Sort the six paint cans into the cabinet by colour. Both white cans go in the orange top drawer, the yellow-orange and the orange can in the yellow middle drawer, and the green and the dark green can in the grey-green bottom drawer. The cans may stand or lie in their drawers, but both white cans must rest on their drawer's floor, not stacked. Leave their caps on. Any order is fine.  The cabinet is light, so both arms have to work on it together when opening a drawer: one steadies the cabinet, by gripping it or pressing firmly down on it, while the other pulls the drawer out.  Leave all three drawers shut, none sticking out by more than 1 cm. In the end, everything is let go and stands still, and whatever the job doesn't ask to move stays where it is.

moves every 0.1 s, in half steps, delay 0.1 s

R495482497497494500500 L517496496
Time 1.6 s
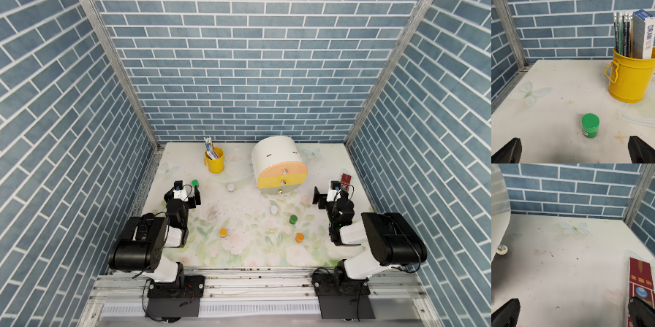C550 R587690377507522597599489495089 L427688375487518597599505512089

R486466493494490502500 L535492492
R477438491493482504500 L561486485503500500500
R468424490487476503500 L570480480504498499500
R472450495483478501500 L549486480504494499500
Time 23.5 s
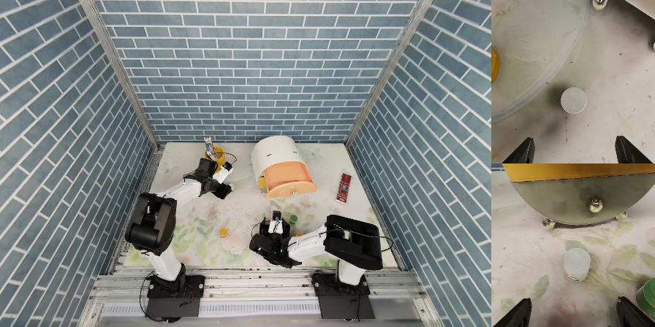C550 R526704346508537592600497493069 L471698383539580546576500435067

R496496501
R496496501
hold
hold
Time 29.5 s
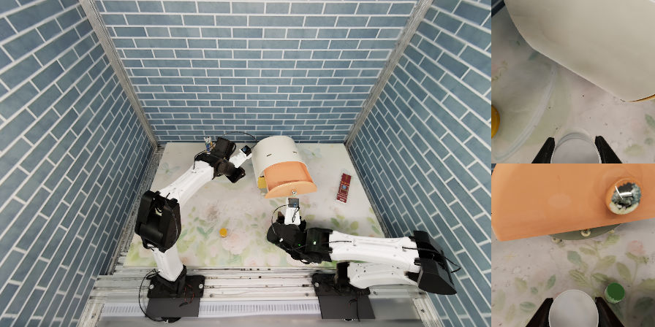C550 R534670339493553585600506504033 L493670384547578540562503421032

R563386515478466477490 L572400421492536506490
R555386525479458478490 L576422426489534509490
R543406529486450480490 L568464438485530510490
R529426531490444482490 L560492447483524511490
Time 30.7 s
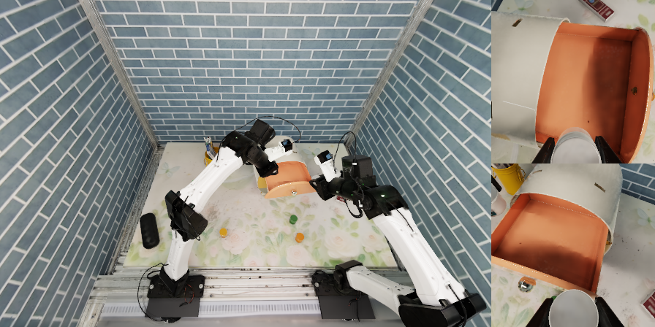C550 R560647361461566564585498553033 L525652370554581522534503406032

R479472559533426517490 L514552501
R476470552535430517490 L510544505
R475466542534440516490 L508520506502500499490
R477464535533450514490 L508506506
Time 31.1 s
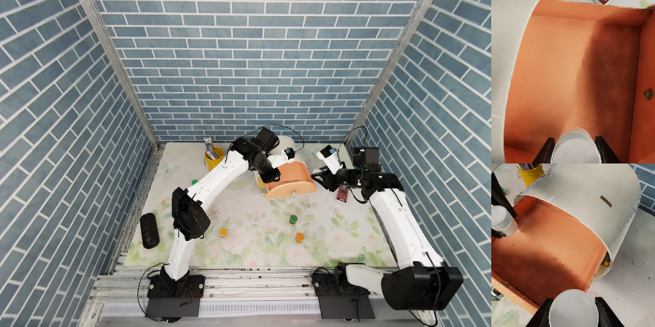C550 R561650369444561556571500571033 L526661371552583519533501406032

R479464528530458514490 L507502505
R482468525526464512490 L504510502
R487470524523470512490 L503508500502498499490
R487470519519476510490 L502502499
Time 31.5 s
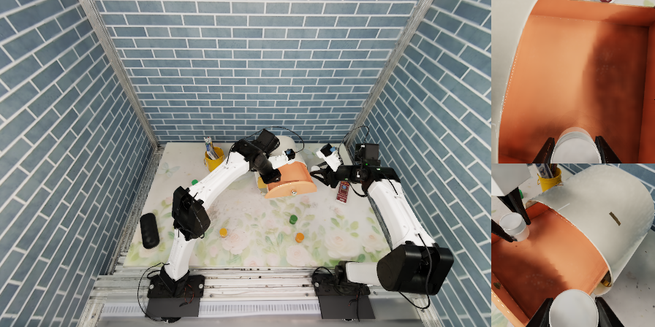C550 R561651372433555551560498580033 L527663372552583519533501406032

R490470516518480509490 L502500499
R492472515516480510490 L503502497
R493476516516482510490 L503504497
R494480515513482510490 L503500497502498499490
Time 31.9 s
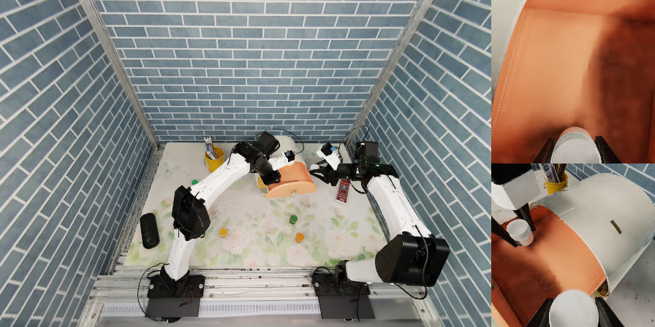C550 R561652374429552548554496584032 L527667372552583520534501406032

R492476509512486508490 L500492497
R491472508512488508490 L500486497
R490470503509490508490 L499488496
R491472505509492508490 L499488496
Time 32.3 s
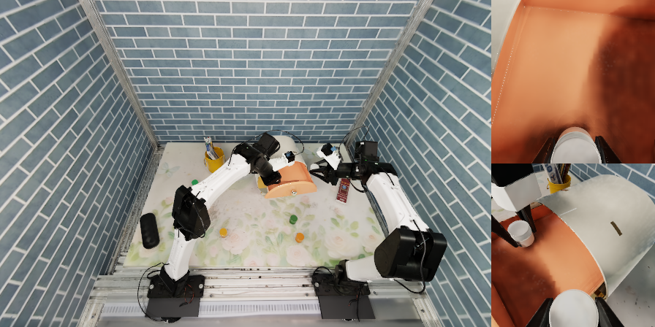C550 R561652375428551547552495585032 L527667372552583520534501406032

R493472504508494509490 L499488496
R494480502505494506490 L499490496
R497488503504496505490 L499488496
R497492503 L499490496
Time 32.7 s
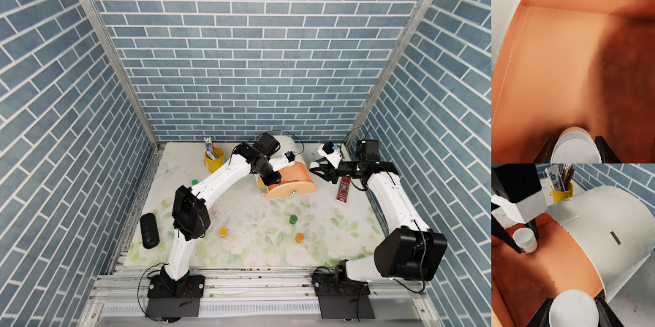C550 R560648375425547546550494587032 L528667372552583520535501406032

L497490497
L497490497
L499494498
hold
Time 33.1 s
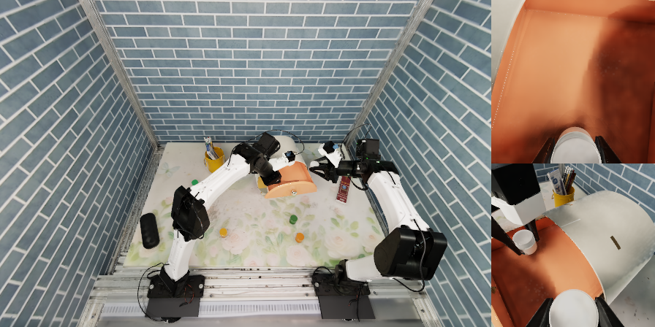C550 R560648375424546546549494587032 L527665372553582521535502406032

hold
hold
hold
L500502500500500500514
L500502500500500500508
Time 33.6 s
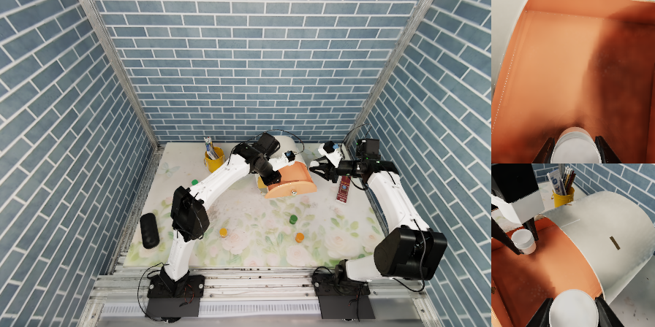C550 R560648375424546546549494587032 L527665372553582521535502406034

L500500500500500500505
hold
L497484497
L496470495502502499500
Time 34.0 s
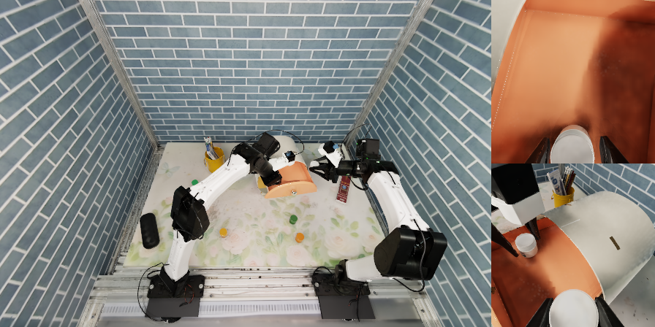C550 R560648375424546546549494587032 L527666372553582521535502406041

L491452492
L489438491502504499500
L486432486
L481436484500504503500
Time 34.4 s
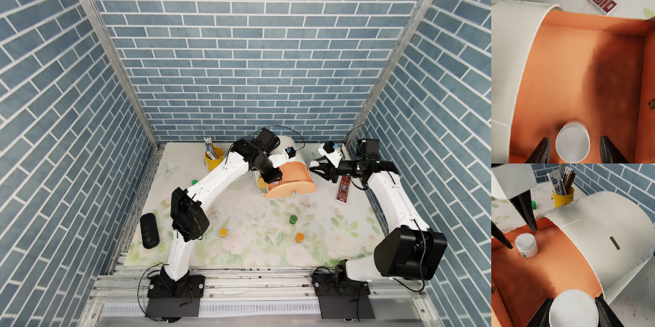C550 R560648375424546546549494587032 L527655372555580524535504406041

L479456478495502504500
L478476474492500506500
R488506505498496494490 L484498469490492503500
R476508509495492491490 L492498465493484498500
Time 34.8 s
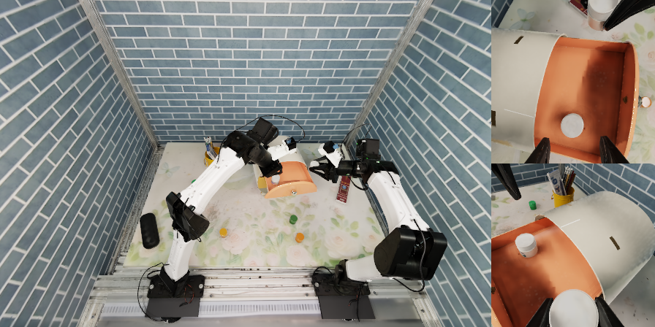C550 R560648375424546546549494587032 L525646369556579525535505406041

R467510510493486485490 L499492459499476490500
R460508505495480481490 L510476463509470482500
R468506496495478481490 L516472473515464477500
R477506488493476480490 L523474483518460475500
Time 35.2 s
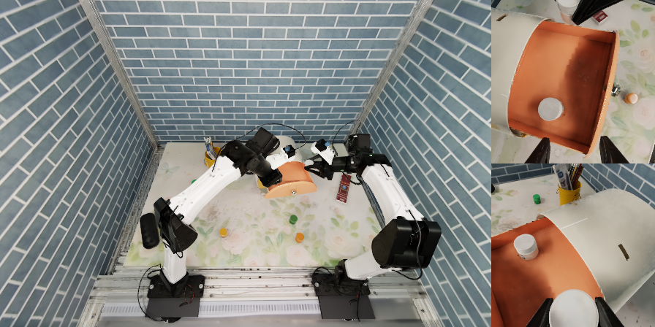C550 R554650378424553538541493591032 L524646358556577530545503411041

R489502483492476481490 L525482489518456475500
R495496481492474481490 L525486492518454475500
R501494476493472482490 L525488495519452473500
R502492472491472484490 L523488496522450473500
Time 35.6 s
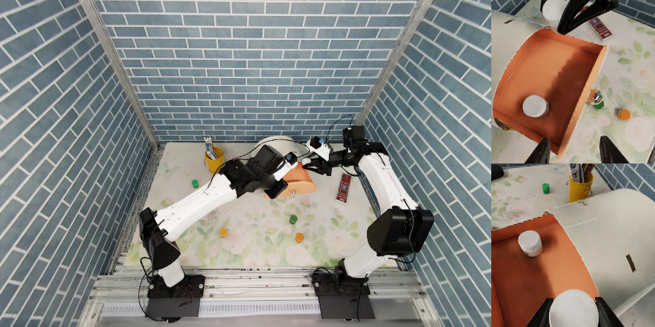C550 R554648379425560529529491595032 L528646350556568547561504421041

R503494469491472484490 L521488498522448473500
R504496468489472483490 L521490498525448474500
R497512471488476486490 L518494500526446475504
R488526471488480489490 L517498501528444474500
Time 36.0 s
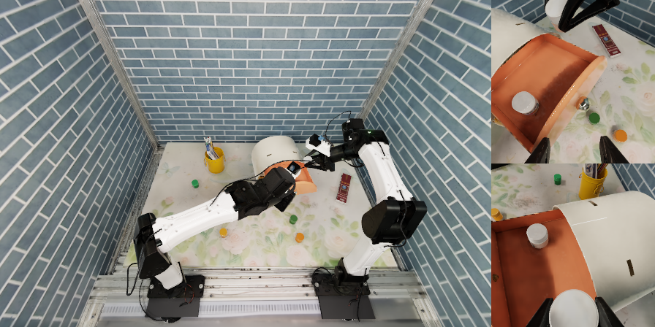C550 R554646379427565521518489598032 L532648345552559562574505433041

R482542473489486493490 L515502503529444476507
R479550481490492495490 L517508504530442477505
R483556489492496496490 L519520507530442480507
R485548494 L521538509530440483500
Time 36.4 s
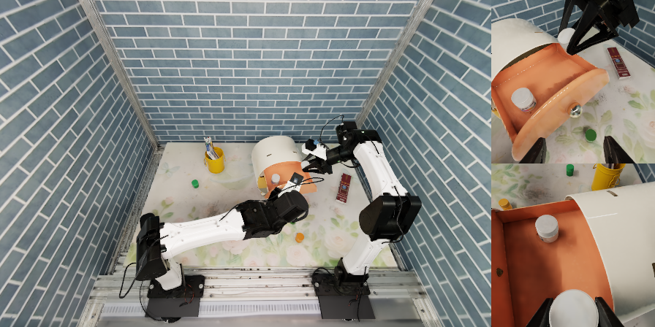C550 R552654376428568513513495599032 L536647342543544579587503451049

R486536499 L519554510531440487506
R489528499502500499490 L516556510532442489500
R489520496 L515552511532444491500
R490512495 L512540514529450491500
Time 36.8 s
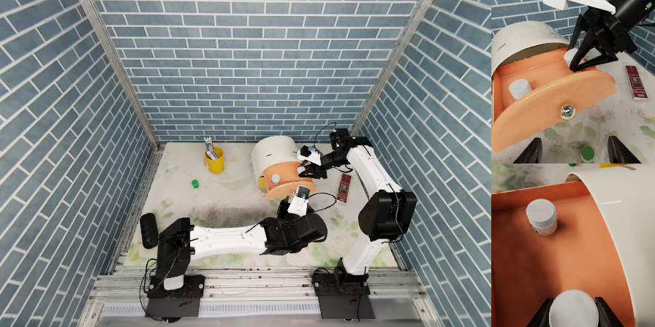C550 R551662377428569512513495599032 L541657340524532592596504474054

R491508492502502499490 L509522514526458491500
R492496491 L504514515523464493500
R493490488 L503512513520470496500
R495486488 L503520510517474499500
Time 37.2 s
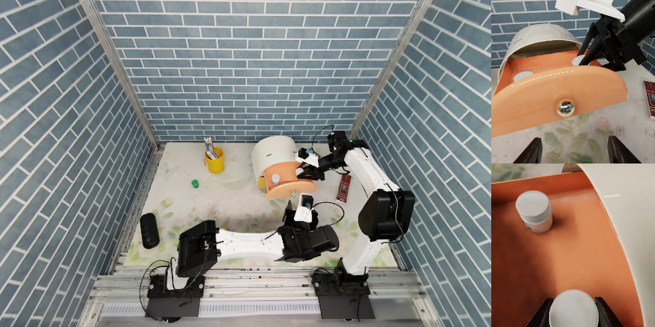C550 R550665378429569514514494599032 L544659342509521597600499491054

R496488485 L501524507514480504500
R494490484 L498524510509484508500
R496490483 L497522515508488509500
R496490485 L496520519508488509500
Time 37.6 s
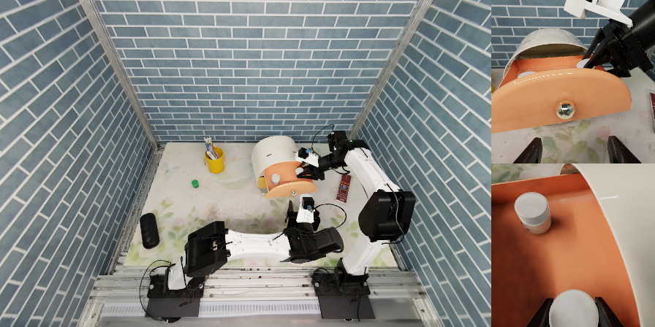C550 R550664378429569514514494599032 L544660342505517598600497496054

R498494488 L497522521506490510500
R499500493 L499526517506492513500
R499504496 L497528515504492515500
R500504497 L494530515504492515500
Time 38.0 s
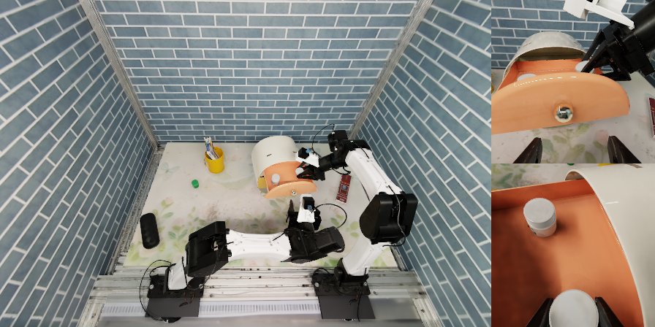C550 R549663377429569514514494599032 L545659343505516599600494496054

L494532515503492516500
L494532515503492516500
L493534514501492517500
L495528512502494514500
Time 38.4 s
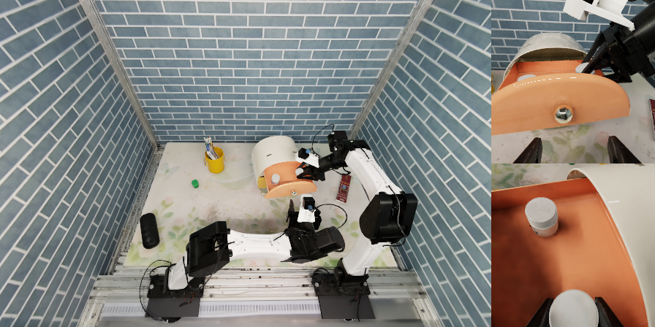C550 R549663376429569514514495599032 L545662344502515599600497498054

L495512507501496510500
L497496503
L498494501
L500494500
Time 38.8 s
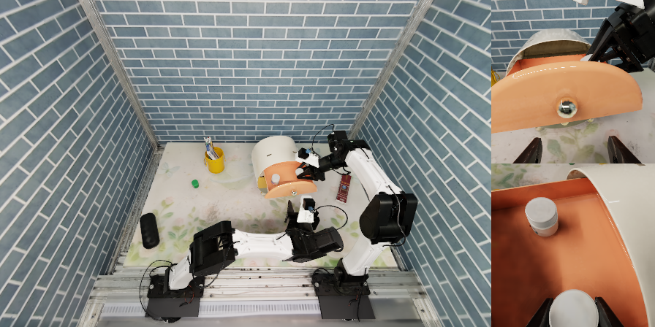C550 R549663376429569514514495599032 L544664345500515599600502500054

hold
hold
hold
hold
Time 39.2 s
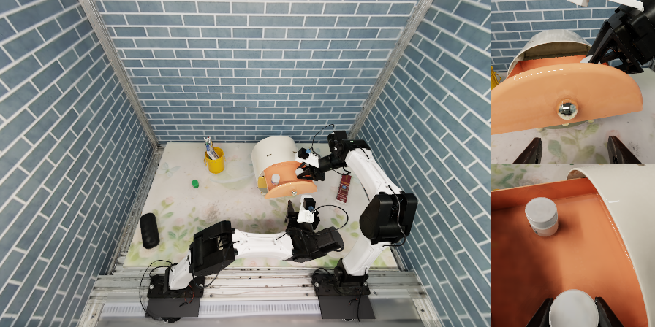C550 R549663376429569514514495599032 L544663345500515599600502500054

hold
R500500500500500500514
R500500500500500500508
R500500500500500500506
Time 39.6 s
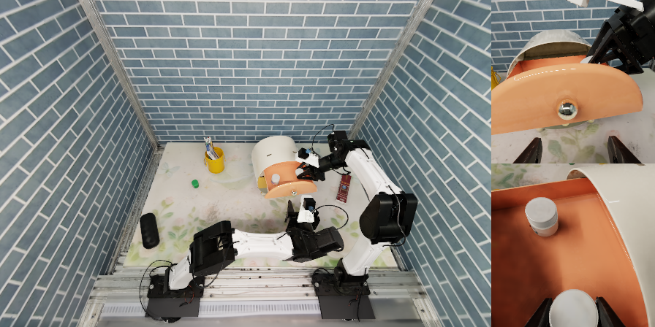C550 R549663376429569514514495599042 L544663345500515599600502500054

hold
R503486500
R506472498
R510454497501498502500
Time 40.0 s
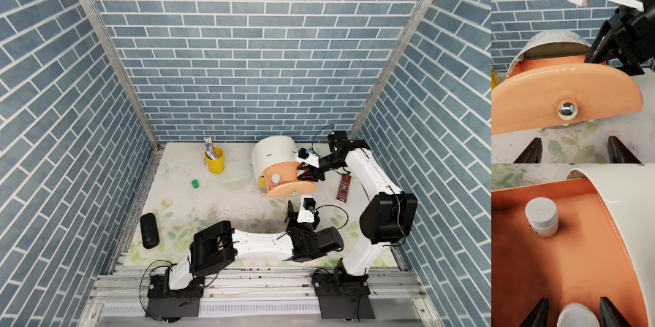C550 R549662376429569513514495599041 L544663345500515599600502500054

R513442497
R513438494503496500500
R516440491
R516444491497500503500
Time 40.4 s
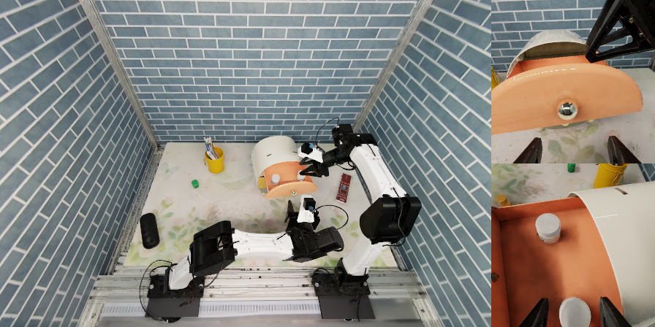C550 R551652376429569515512491599041 L544663345500515599600502500054

R516448491495502504500
R505462496494508505500
R488472502492514506500
R471486512492522509500
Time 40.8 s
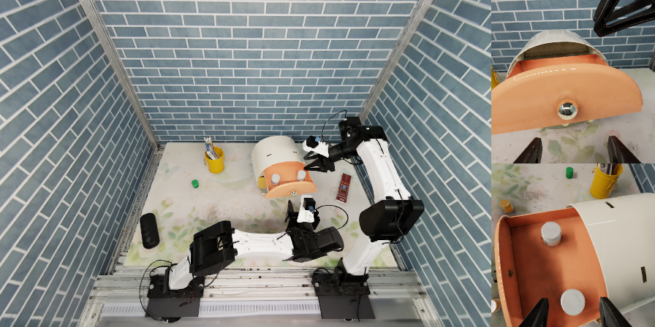C550 R552645375429568517515492599041 L544663345500515599600502500054

R459484519495530510500
R448484525501534510500
R448476538505540509500
R451474554505544506484
